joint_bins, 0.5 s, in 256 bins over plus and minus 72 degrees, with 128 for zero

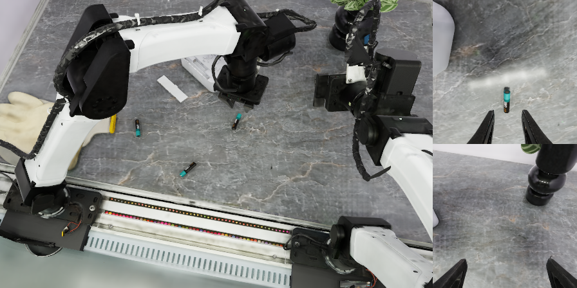R joints 7 61 31 -6 -6 -4, 328 -249 145, 79 20 -58, 24 -97 0, 90. L joints -51 133 115 -70 2 -39, 283 -55 54, -3 -4 -100, -21 -98 5, 30. Camera -104 -73 710, 39 8 -92, 18 -98 -1

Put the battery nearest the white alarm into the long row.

128 128 128 128 128 128 254 128 128 127 128 128 128 84
